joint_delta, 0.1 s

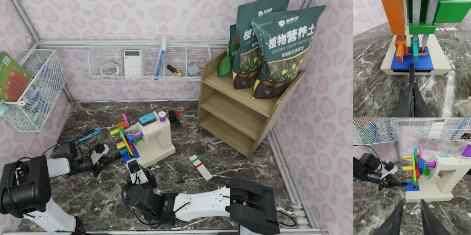R joints 79 97 54 21 50 18, 211 102 181, 86 44 -26, 45 -89 0, 34. L joints 16 98 38 -6 59 62, 324 243 48, 43 -77 -47, -87 -49 1, 0. Camera -122 -55 879, 64 0 -77, -1 -100 -1

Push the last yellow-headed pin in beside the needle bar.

R499497499491494503501 L487499504516522500500
